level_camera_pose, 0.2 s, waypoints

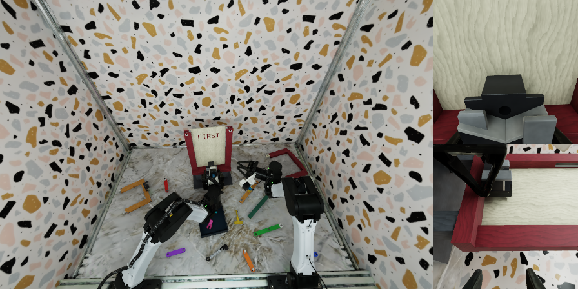R 100 734 531, -90 0 44, 0 -100 0, 40. L -43 763 515, -10 2 100, 100 3 10, 69. Camera 865, -2 73 68, 100 2 0
R525683383410500544500400500040 L489691379490502600600503510069

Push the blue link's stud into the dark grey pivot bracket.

L489690379491501600600502509069
